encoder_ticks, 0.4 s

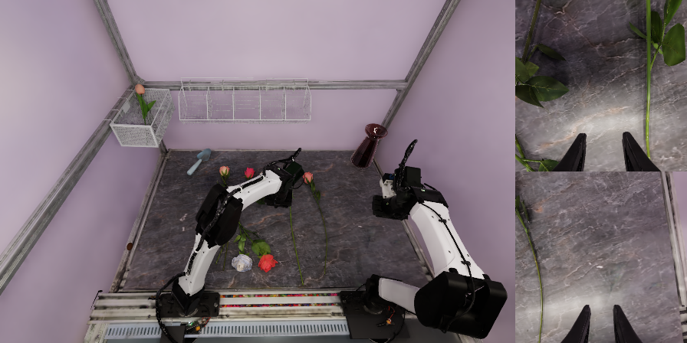R joints -13 66 58 -58 0 -3, 260 -362 173, 40 -8 -91, -18 -98 1, 24. L joints -46 124 104 -59 -10 -36, 352 -8 85, 26 -2 -97, -14 -99 -2, 35. Camera -154 86 866, 66 -2 -75, -1 -100 1
1906,2798,2712,1390,2049,2014,24,1530,3457,3235,1381,1932,1640,35

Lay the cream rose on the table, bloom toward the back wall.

1906,2798,2712,1390,2049,2014,24,1638,3389,3197,1374,2021,1893,35
